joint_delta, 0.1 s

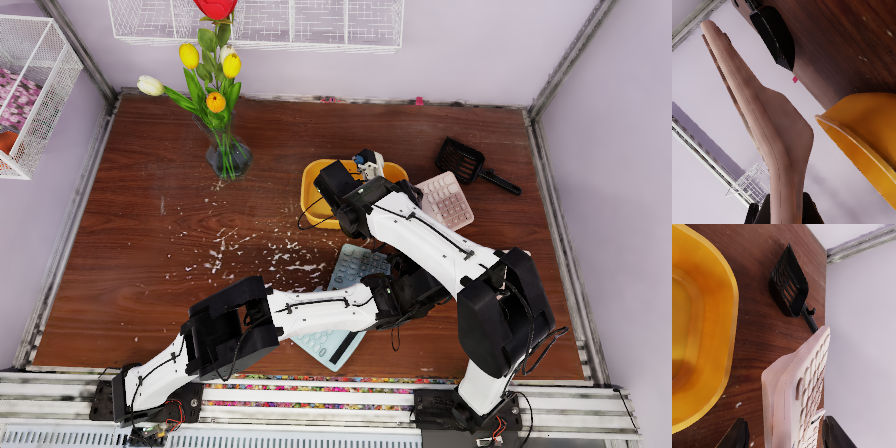R joints 38 107 82 -58 57 13, 374 -184 154, 56 -61 -56, 6 -64 76, 45. L joints -71 135 100 8 -55 108, 325 -212 130, 94 -22 -27, -6 67 -74, 14. Camera -19 -35 840, 44 -1 -90, 2 -100 2

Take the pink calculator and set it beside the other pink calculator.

R499500498512493500501 L500500500500500500486
